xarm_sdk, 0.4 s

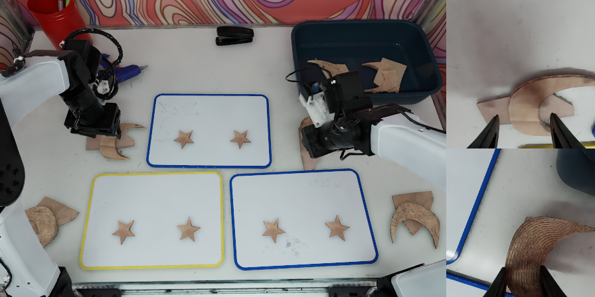R 340 -204 54, 38 14 -91, 36 -93 1, 36. L 373 280 32, 0 0 -100, -8 -100 0, 54. Camera -11 -3 718, 45 0 -89, -1 -100 -1
right.set_servo_cartesian([340.3, -203.8, 54.2, 179.3, -23.9, 21.3])
right.set_gripper_position(311)
left.set_servo_cartesian([373.2, 280.1, 32.2, -179.8, -0.1, -4.7])
left.set_gripper_position(473)

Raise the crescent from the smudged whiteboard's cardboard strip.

right.set_servo_cartesian([340.4, -203.7, 54.3, 179.3, -23.9, 21.3])
right.set_gripper_position(224)
left.set_servo_cartesian([374.0, 280.3, 14.1, -179.8, 0.8, -4.8])
left.set_gripper_position(479)
